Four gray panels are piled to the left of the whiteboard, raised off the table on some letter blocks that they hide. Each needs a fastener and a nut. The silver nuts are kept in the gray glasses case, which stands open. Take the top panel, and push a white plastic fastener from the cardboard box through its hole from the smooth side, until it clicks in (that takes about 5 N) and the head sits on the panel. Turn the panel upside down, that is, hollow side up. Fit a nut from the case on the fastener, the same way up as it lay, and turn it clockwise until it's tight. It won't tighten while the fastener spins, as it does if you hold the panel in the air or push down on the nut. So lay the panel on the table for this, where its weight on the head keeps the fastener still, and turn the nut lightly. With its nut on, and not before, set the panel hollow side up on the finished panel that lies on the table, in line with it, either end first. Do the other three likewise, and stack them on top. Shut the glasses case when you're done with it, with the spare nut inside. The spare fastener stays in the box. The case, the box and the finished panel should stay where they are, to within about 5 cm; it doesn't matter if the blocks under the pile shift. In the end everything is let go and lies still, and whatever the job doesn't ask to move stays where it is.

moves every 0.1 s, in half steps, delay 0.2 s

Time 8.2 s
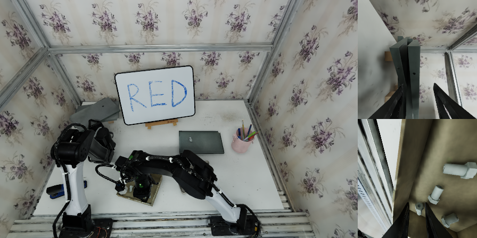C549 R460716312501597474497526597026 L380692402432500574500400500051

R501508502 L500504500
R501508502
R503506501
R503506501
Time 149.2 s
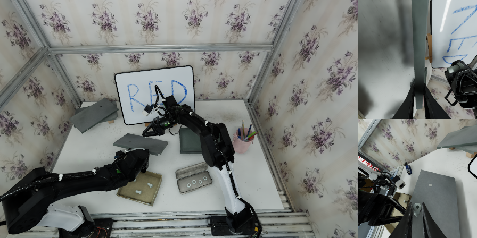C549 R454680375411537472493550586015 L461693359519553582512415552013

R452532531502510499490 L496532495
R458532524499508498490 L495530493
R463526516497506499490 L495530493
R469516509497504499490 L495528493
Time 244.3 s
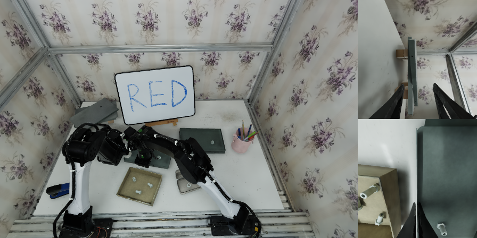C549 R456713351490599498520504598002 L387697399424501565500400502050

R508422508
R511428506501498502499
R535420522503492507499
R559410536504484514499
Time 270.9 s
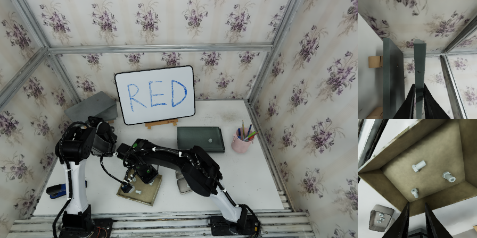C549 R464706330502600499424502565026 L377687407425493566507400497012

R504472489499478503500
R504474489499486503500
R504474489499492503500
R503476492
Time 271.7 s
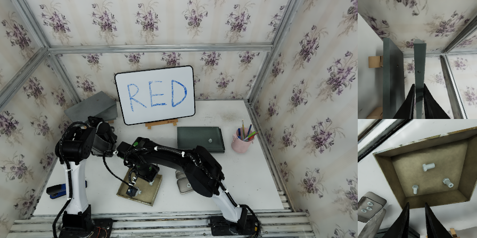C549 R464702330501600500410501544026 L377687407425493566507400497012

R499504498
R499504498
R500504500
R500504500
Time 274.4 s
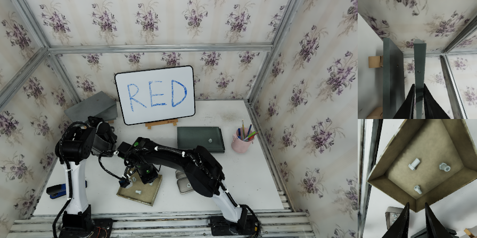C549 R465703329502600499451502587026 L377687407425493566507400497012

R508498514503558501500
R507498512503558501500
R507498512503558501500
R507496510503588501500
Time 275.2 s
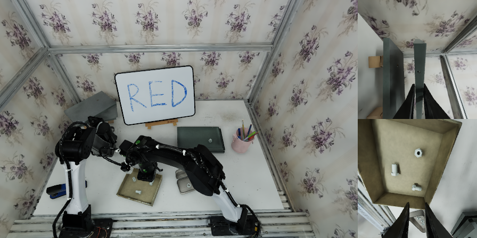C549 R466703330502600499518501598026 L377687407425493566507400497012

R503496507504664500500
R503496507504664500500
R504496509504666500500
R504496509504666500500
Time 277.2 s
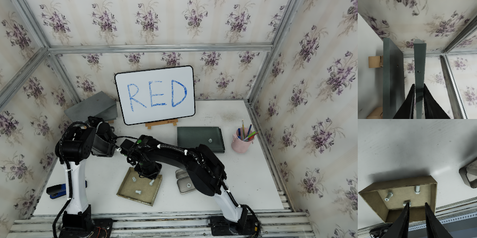C549 R465702332501600500593499462026 L377687407425493566507400497012

R498502496497468499500
R499502494497456499500
R499500492499448498500
R498500490499446498500
R498500490499444498500
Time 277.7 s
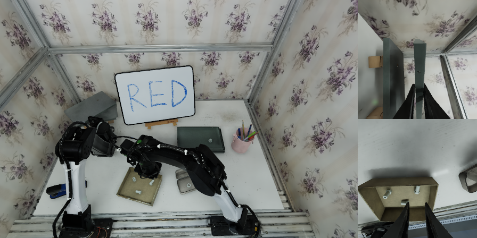C549 R465702332501600500596499472026 L377687407425493566507400497012

R498500490497442499500
R497500488497442499500
R496500486497442499500
R496500485497442499500
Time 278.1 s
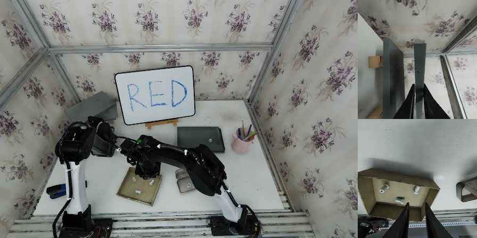C549 R466702332501600500600499500026 L377687407425493566507400497012

R495500483497440499500
R495500483497440499500
R494500485497440499500
R494500485497442499500
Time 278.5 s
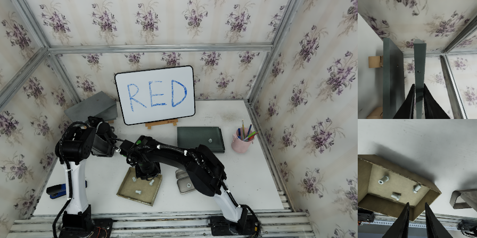C549 R465702331501600500596499527026 L377687407425493566507400497012

R494502485497442499500
R494502485498442501500
R494502487497412499500
R495502489497382499500
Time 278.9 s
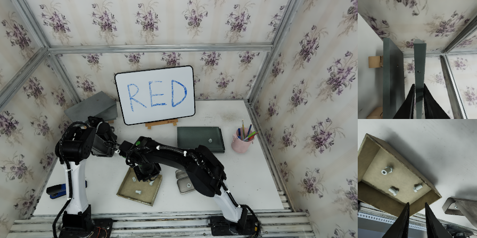C549 R465702330501600500586499552026 L377687407425493566507400497012

R495502489497358499500
R495502489497346499500
R495502489496342500500
R495502489496338500500
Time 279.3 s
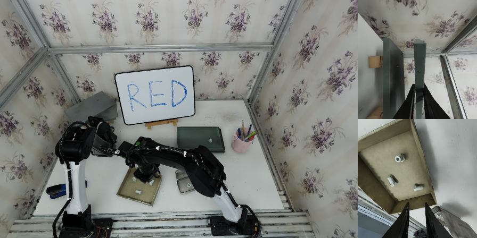C549 R465702329501600500548499588026 L377687407425493566507400497012

R495502489496336500500
R495502489496336500500
R495502489496336500500
R494502487496336500500
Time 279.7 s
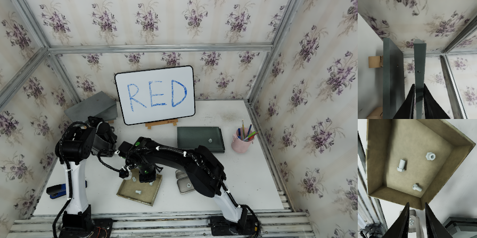C549 R466702330501600501484499599026 L377687407425493566507400497012

R494502487494380501500
R494502487494424501500
R494502487494460501500
R494502487494480502500
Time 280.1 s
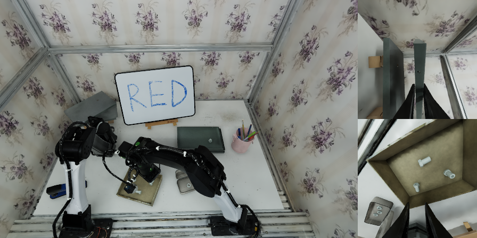C549 R466702330502600501419500559026 L377687407425493566507400497012

R494502487494488502500
R494502487494494502500
R496502486494496501500
R496502486
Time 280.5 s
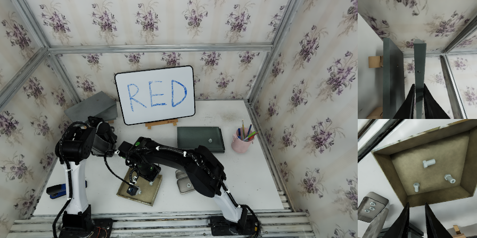C549 R466702330501600501413500548026 L377687407425493566507400497012

R497502488
R499500492
hold
hold
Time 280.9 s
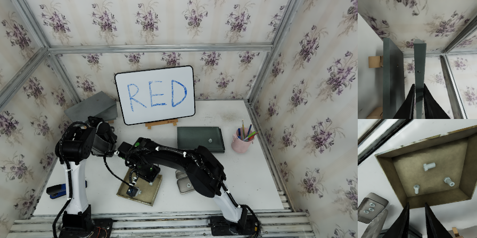C549 R465702329500600500412500547026 L377687407425493566507400497012

hold
hold
hold
hold
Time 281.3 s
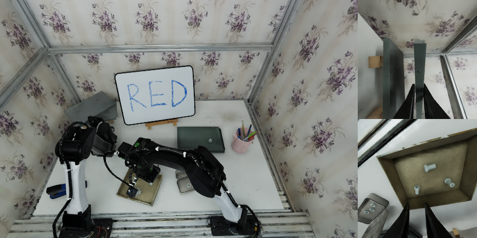C549 R465702329500600499412501547026 L377687407425493566507400497012

hold
hold
hold
hold
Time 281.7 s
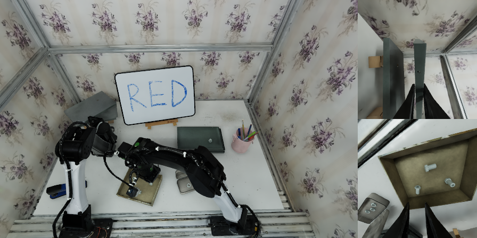C549 R465702328501600499412501547026 L377687407425493566507400497012

R501504502502516499500
R502504504502532499500
R502504506502544499500
R502504506502550499500
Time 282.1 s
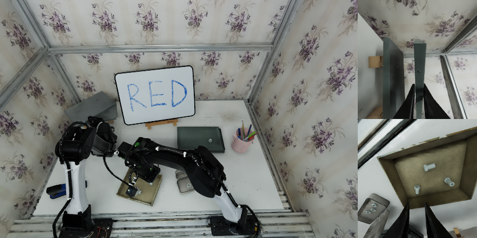C549 R465702329500600499413501550026 L377687407425493566507400497012

R503502507502554499500
R505502507502556499500
R506502508502556499500
R506502508502556499500
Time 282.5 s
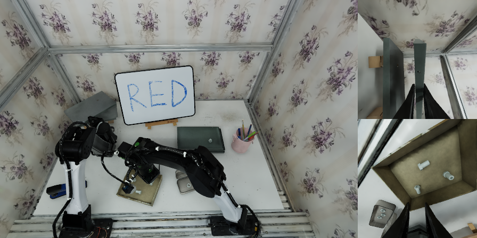C549 R465702328500600499427501568026 L377687407425493566507400497012

R507502510502556499500
R505504511502556499500
R506504513502558499500
R506504515502558499500
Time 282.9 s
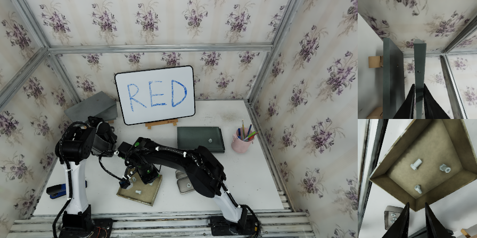C549 R465702328500600499447501585026 L377687407425493566507400497012

R507504517502558499500
R509504516502558499500
R509504516502558499500
R509504516502558499500
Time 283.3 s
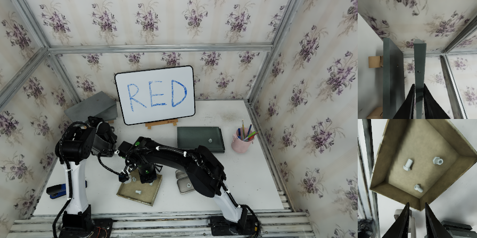C549 R465702329500600499468501595026 L377687407425493566507400497012

R506504515501588497500
R506504513501618497500
R504504509502640499500
R502506510504652498500
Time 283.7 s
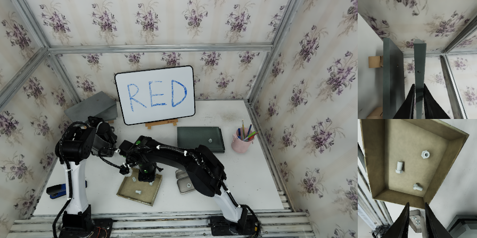C549 R466702330501600499504501600026 L377687407425493566507400497012

R502506510504660498500
R502506510504662498500
R502506510504664498500
R502506510504664498500
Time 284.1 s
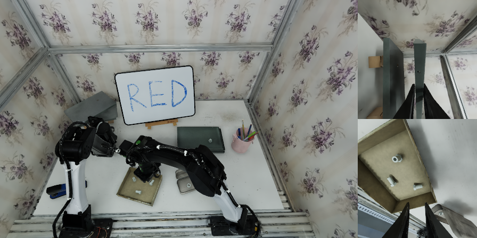C549 R466702330501600499561500579026 L377687407425493566507400497012

R502506510504664498500
R502506510504664498500
R503506512504620498500
R503506512504576498500
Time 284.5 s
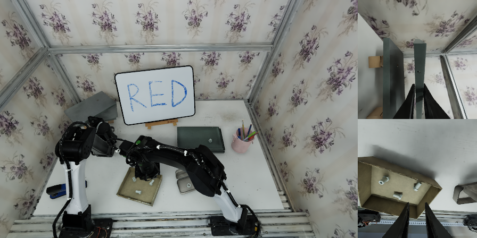C549 R465702330501600498600499504026 L377687407425493566507400497012

R503506512504540498500
R503506512504520498500
R503506512504510498500
R503506512504506498500
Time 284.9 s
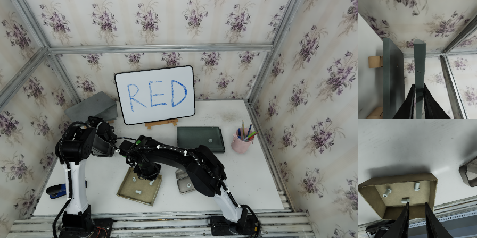C549 R465702330501600498594498466026 L377687407425493566507400497012

R503506512
R502506510
R501506508
R501504506
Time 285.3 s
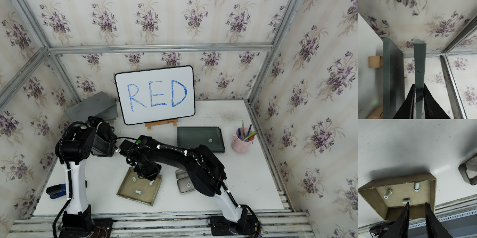C549 R465702330501600498593498462026 L377687407425493566507400497012

R500504504
R499504503
hold
hold
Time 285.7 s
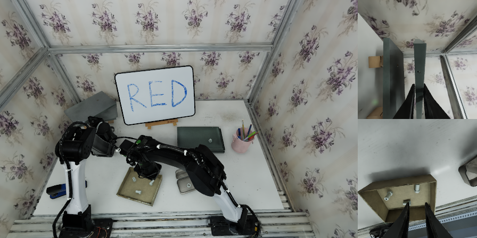C549 R465702331502600499592498462026 L377687407425493566507400497012

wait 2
R501498497500484500500
R500498496500468500500
R499498494500456500500
R499498492500448500500
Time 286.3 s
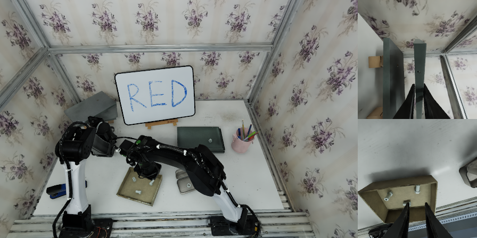C549 R465703331502600500593498463026 L377687407425493566507400497012

R499498492498446501500
R499496492498444501500
R496496491498442501500
R495496489498442501500
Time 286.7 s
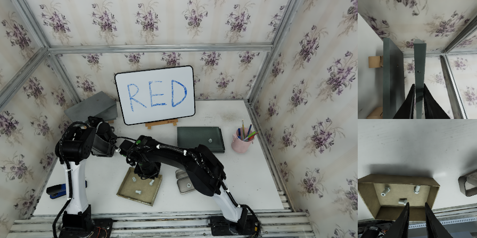C549 R465703331502600500599498486026 L377687407425493566507400497012

R495496489498442501500
R494498487498442501500
R494498487499440503500
R494498485499440503500
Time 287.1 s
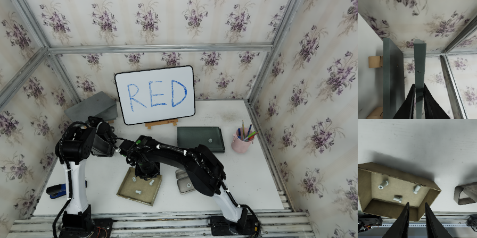C549 R465703331502600500599498512026 L377687407425493566507400497012

R494498485499440503500
R496498485498440501500
R496498485498440501500
R496498485498440501500
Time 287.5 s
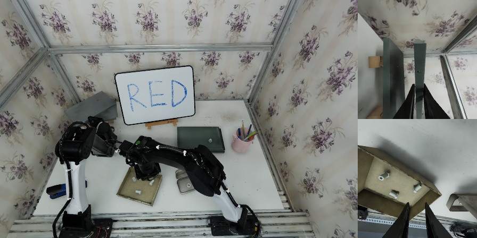C549 R465703330502600500592499538026 L377687407425493566507400497012

R496498486498412501500
R496498486498382501500
R497498488498358501500
R497498488496346502500
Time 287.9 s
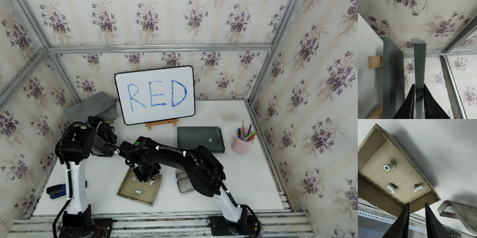C549 R465703330502600500575499566026 L377687407425493566507400497012

R497498488496340502500
R497498488496336502500
R497498488496334502500
R497498488496334502500
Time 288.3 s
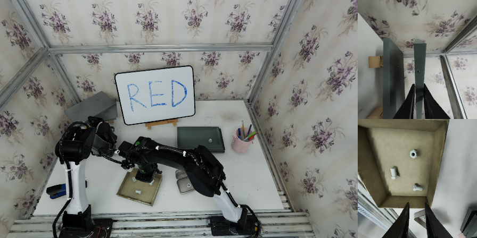C549 R465703330502600500514500599026 L377687407425493566507400497012

R496498486496334502500
R496498486496334502500
R496498486496378502500
R498498486494424502500
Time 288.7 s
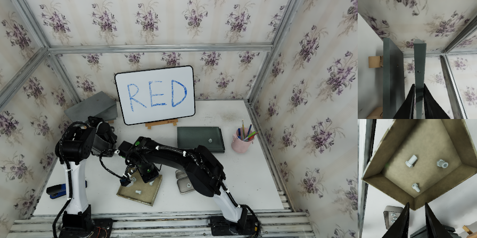C549 R466703330501600501440500580026 L377687407425493566507400497012

R497498484494460502500
R499498483494478502500
R499498483494488501500
R499498483494492501500
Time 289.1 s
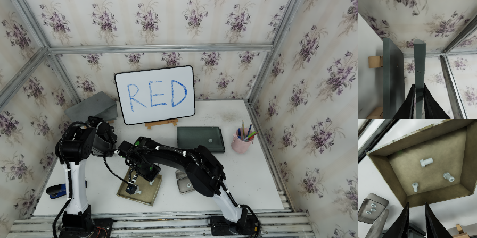C549 R465703331501600502415500552026 L377687407425493566507400497012

R499498483494496501500
R500498485
R502498488
R503498492
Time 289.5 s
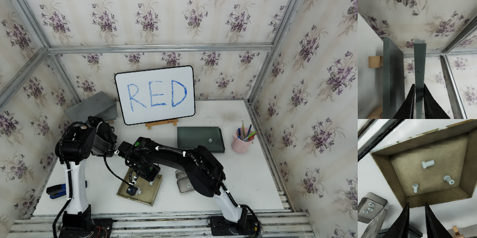C549 R465703330501600501412500548026 L377687407425493566507400497012

R505498496
R506498498
R504498498
R502496499
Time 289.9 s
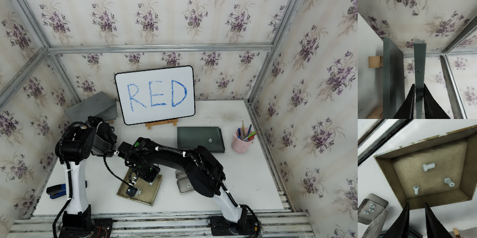C549 R465703329500600499412501548026 L377687407425493566507400497012

R501496502
R498496501
R499496503
R498496501
R498496501
R499496503
R499496503
R498496501
R498496501
R498496501
R498496501
R499496503503514501500
R500494504503530501500
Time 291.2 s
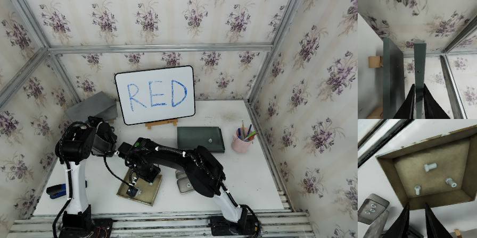C549 R465703329501600498412502548026 L377687407425493566507400497012

R501494506503542501500
R501494506503550501500
R501494508503554501500
R500494511503556501500
